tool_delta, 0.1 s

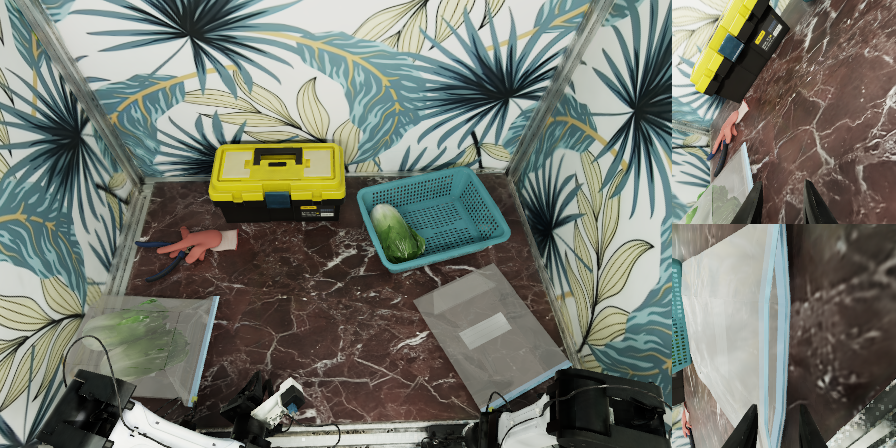R 455 953 180, -15 67 72, 33 72 -61, 28. L -141 849 199, 8 40 91, 61 70 -36, 27. Camera 996, 0 83 56, 100 -1 0

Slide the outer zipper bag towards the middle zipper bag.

R491494500502498504501 L500500500500500500501
